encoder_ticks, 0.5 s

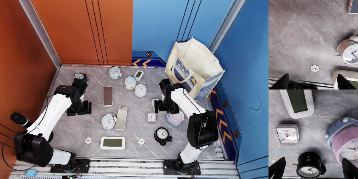R joints 16 98 75 -68 0 15, 293 -224 104, -1 -1 -100, 0 -100 1, 93. L joints -13 81 72 -76 -2 -20, 248 256 162, 10 2 -100, 14 -99 -1, 78. Camera -139 -19 964, 57 -2 -82, 1 -100 3
2231,3162,2905,1274,2052,2224,93,1904,2968,2867,1189,2023,1820,78

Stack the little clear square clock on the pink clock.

2359,3234,2945,1307,2048,2353,77,1904,2968,2867,1189,2023,1820,78
